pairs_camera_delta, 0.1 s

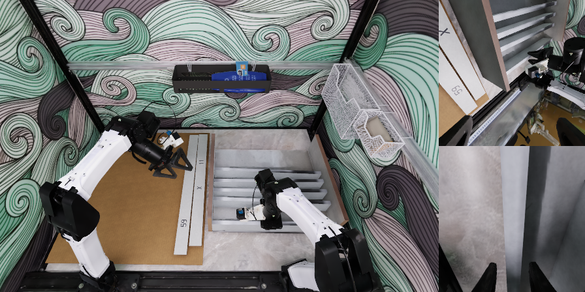R 173 280 825, 1 64 77, 2 -77 64, 35. L -129 85 754, 73 56 40, 64 -34 -69, 93. Camera 895, -1 -65 -76

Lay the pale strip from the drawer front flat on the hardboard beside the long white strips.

R: position x=-1 y=+13 z=+20 rotation rx=+0.7 ry=-0.2 rz=+0.1 grip=+1 | L: position x=+0 y=+0 z=+0
